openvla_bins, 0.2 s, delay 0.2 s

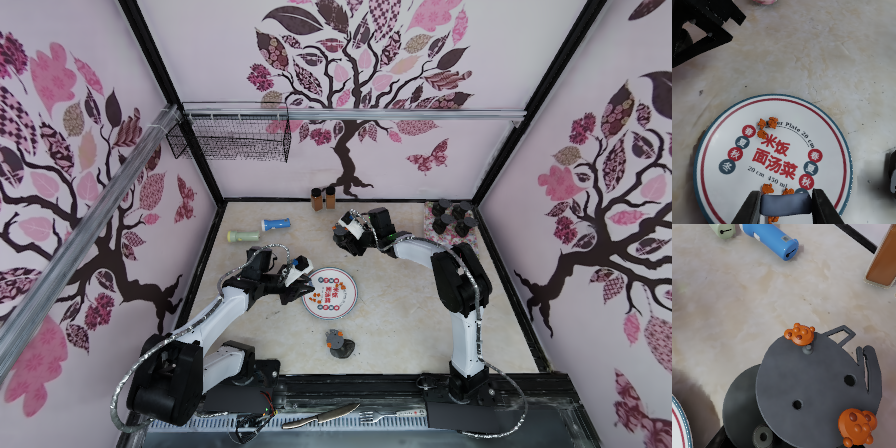R 34 58 990, -72 6 70, 50 -66 57, 55. L -85 188 837, 80 15 58, 33 69 -64, 29. Camera 903, 1 -63 -78

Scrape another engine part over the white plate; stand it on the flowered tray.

132 159 103 128 121 118 39 128 128 128 128 128 128 0
